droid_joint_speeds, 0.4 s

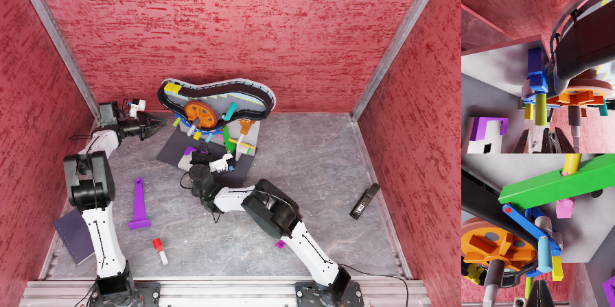R joints 52 142 90 51 53 91, 473 90 135, 100 -1 0, 0 1 -100, 0. L joints 10 131 99 -8 72 -42, 550 241 170, 39 -90 -20, -8 -25 97, 24. Camera -132 21 962, 57 -3 -82, -1 -100 3

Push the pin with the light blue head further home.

[0.00, 0.00, 0.00, 0.00, 0.00, 0.00, 1.00, 0.00, 0.00, 0.00, 0.00, 0.00, 0.00, 0.73]
